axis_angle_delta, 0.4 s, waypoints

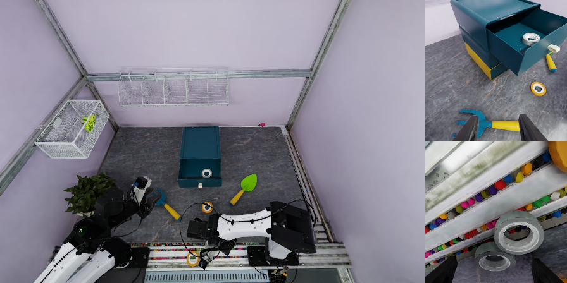R 62 -83 22, 10 -6 -99, 54 84 0, 84. L 193 168 208, 69 -54 -48, -61 -79 1, 45. Camera -115 -65 899, 64 0 -77, -1 -100 -1

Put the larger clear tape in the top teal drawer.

right position: 0.2 -0.2 -0.5; rotation: -0.87 -0.34 -0.34 1.6; gripper: 8.4
left position: 0.0 0.0 0.0; gripper: 4.6
